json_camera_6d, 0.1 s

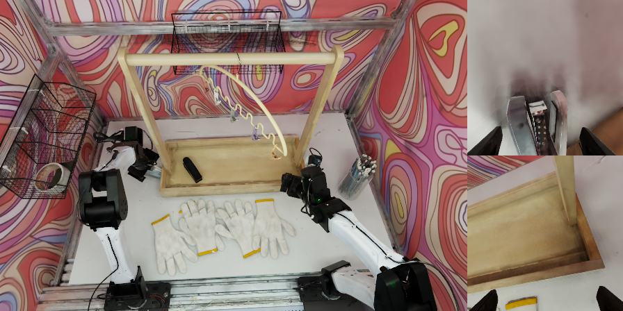R 216 85 963, -12 -28 95, 95 24 19, 93. L -342 52 1120, -1 29 96, 48 -84 26, 72. Camera 987, -1 -55 -83
{"right": {"position": [0.216, 0.085, 0.963], "rotation": [0.281, -0.930, -0.238, 0.953, 0.240, 0.187], "gripper": 0.093}, "left": {"position": [-0.342, 0.052, 1.120], "rotation": [-0.877, -0.464, 0.128, 0.481, -0.838, 0.257], "gripper": 0.072}}

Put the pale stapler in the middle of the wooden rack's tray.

{"right": {"position": [0.216, 0.085, 0.963], "rotation": [0.281, -0.929, -0.239, 0.953, 0.240, 0.187], "gripper": 0.093}, "left": {"position": [-0.341, 0.055, 1.125], "rotation": [-0.870, -0.477, 0.122, 0.492, -0.831, 0.260], "gripper": 0.072}}
